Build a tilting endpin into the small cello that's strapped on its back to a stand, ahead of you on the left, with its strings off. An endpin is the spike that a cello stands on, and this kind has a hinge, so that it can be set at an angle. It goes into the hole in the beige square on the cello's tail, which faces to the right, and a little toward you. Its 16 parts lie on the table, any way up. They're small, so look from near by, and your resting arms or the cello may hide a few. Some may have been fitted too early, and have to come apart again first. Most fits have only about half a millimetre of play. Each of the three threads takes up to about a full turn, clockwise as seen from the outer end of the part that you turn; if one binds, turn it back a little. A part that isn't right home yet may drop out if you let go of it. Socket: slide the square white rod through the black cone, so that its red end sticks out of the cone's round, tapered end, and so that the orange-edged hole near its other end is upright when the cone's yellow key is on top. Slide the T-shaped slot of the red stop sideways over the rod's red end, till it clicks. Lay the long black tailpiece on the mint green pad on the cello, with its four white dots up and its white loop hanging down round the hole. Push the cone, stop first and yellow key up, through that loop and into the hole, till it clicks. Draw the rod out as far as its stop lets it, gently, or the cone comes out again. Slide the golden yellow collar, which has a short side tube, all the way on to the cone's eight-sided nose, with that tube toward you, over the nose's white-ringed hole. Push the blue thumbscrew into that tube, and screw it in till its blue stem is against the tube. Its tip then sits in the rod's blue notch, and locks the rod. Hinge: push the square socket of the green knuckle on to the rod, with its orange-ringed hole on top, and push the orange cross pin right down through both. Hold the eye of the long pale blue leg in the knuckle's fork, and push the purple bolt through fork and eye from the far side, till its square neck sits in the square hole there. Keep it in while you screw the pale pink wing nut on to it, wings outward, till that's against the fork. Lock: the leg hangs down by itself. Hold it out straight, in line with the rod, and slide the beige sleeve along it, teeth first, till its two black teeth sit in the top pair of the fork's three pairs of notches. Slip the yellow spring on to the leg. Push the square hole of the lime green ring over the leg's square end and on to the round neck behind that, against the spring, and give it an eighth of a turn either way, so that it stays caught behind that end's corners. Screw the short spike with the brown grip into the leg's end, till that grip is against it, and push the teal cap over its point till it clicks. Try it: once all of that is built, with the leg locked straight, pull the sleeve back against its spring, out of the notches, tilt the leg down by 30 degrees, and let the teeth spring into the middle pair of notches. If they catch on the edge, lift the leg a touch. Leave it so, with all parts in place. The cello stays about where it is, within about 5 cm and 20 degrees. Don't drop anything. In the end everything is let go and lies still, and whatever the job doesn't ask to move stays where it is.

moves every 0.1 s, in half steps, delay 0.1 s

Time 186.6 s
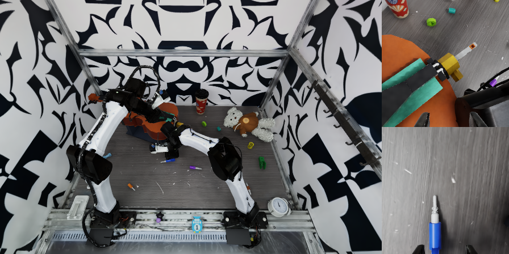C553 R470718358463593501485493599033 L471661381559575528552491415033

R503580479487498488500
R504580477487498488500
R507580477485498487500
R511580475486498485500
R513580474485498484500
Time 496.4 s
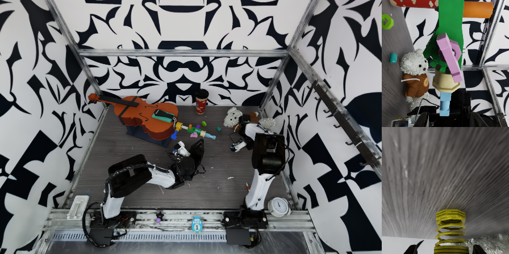C553 R596722381549586515470501595046 L518687364538500593503400499034

R502508507
R502508507501498501460
R500504506501498501460
R499502504501500501475
R496502502500500500475
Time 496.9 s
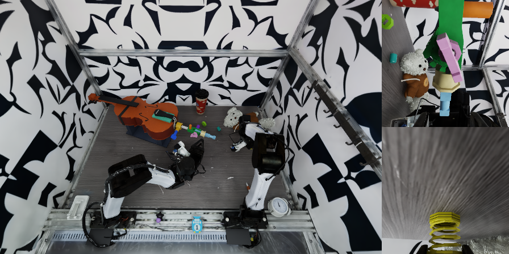C553 R597723381549586515469501595027 L518687364538500593503400499034

R496502499499500501475
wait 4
R497470500
R496440499502500504490
R484438491501504520490
R472444483505506534490
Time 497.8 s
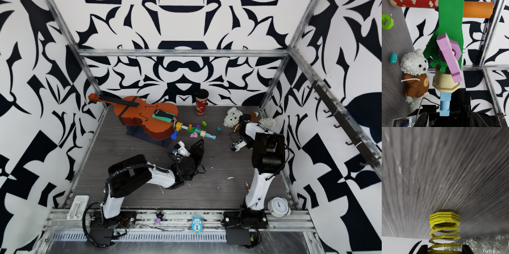C553 R596722382547587514469501595027 L518687364538500593503400499034

R460456472505510545490
R454466467505512551490
R447474469507514552490
R442478472507514555490
R439478469507514555490
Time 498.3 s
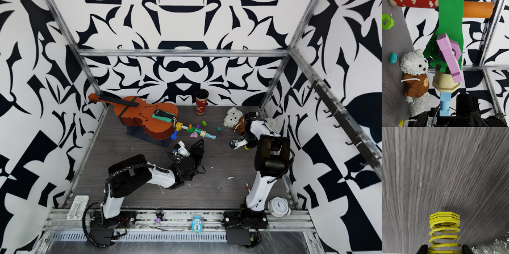C553 R590719378524596513475494597027 L518687364538500593503400499034

R436478466506514556490
R436476466504516558490
R433472469504516558490
R433466472504518558490
R432462471504516558490
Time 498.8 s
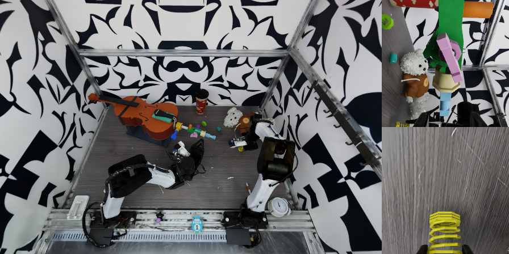C553 R581719373493599513487486598027 L518687364538500593503400499034

R431456472503518559490
R432452474503518559490
R432446474503518559490
R432442477503518559490
R434436478503518559490
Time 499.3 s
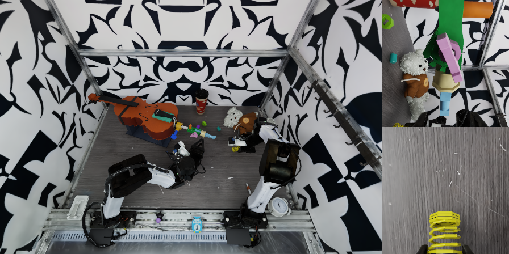C553 R571716369463592515502484599027 L518687364538500593503400499034

R434432481503518559490
R438428482502520561490
R440424483502520561490
R440418486503520562490
R440414486502518564490
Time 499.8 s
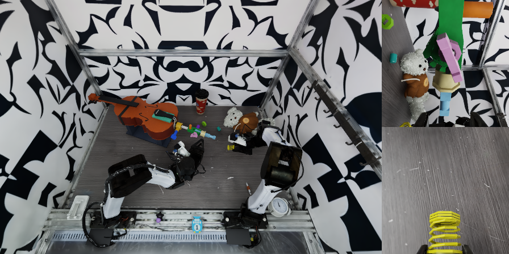C553 R561709367438576521518488598027 L518687364538500593503400499034

R437408489502516564490
R436404491502516564490
R440416495503512551490
R449430500505508537490
R456444506507504525490
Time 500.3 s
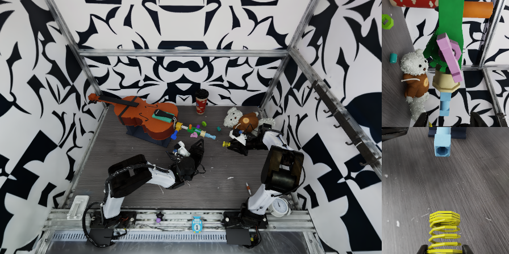C553 R552699365421555527530497595027 L518687364538500593503400499034

R462454503507502519490
R468460503505502515490
R472460501506502514490
R472460501506502514490
R470460500506502514490
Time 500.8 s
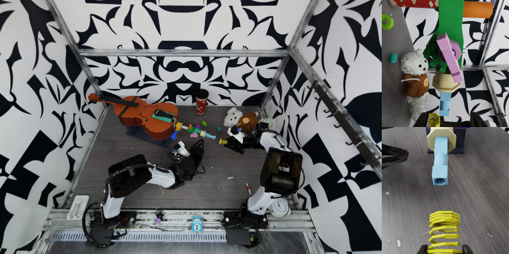C553 R548696367417549528532499595026 L518687364538500593503400499034

R476462500506500511490
R483464498508500510490
R487466496506500508490
R488468495507498507490
R488468495507498507490
